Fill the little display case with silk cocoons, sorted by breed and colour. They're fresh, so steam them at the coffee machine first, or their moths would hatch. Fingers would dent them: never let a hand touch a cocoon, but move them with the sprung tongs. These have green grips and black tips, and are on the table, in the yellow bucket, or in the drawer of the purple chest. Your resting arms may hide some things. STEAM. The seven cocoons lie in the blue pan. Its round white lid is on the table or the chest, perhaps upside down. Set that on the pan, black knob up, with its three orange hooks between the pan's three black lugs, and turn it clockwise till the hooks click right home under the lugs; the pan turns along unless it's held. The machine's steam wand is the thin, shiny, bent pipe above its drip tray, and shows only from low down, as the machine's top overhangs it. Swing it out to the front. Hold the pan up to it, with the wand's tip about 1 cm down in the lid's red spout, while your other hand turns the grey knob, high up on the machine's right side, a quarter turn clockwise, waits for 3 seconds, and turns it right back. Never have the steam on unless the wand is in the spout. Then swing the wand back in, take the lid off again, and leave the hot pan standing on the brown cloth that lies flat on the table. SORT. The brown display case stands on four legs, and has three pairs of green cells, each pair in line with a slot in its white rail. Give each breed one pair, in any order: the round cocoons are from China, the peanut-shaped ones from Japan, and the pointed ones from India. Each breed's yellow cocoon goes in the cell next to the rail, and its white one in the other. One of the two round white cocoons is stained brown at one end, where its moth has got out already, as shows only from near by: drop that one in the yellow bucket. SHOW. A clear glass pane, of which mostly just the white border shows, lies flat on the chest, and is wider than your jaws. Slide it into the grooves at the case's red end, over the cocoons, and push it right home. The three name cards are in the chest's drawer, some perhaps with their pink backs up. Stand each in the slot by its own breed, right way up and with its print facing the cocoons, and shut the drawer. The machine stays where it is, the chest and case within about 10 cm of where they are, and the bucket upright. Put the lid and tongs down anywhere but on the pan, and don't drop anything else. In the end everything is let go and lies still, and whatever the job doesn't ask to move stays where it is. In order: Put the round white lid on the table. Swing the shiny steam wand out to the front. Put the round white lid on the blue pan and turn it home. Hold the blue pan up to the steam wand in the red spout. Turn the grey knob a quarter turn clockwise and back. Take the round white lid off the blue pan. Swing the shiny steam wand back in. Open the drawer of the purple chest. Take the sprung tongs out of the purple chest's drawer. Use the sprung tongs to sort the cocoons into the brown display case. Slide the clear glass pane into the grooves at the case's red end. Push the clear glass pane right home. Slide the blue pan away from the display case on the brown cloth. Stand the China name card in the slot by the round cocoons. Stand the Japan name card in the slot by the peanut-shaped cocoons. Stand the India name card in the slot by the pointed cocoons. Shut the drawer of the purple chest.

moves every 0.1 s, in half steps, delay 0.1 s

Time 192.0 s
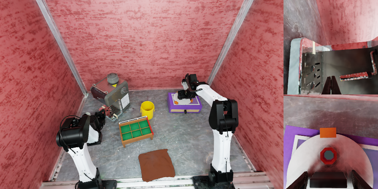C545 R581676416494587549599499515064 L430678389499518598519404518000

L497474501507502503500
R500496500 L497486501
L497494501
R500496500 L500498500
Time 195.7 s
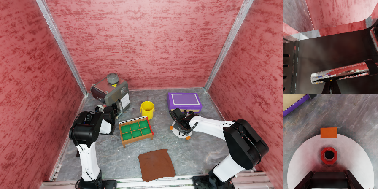C545 R570692359528587541581502441048 L448674404490515598520403517000

R511526496498502488490
R511520496498502488490
R511518496498502490490
R512518497496500489490
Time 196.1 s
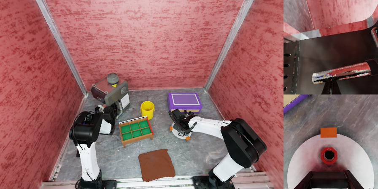C545 R570693359528587541580502441048 L448674404490515598520403517000

R513518495496500489490
R511516496498500490490
R508510497499500493490
R505504498
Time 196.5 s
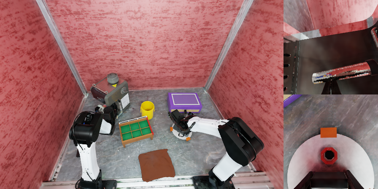C545 R571695358531586540580499440048 L448674404490515598520403517000

hold
hold
hold
hold
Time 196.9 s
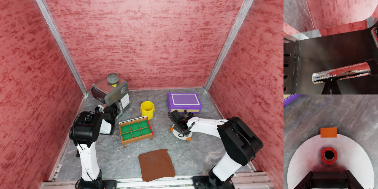C545 R572696358532586540580498440048 L448674404490515598520403517000

hold
R498500499500500500514 L495498502
R498500499500500500514 L489498504
R498500499499500502513 L484500506
L480502507
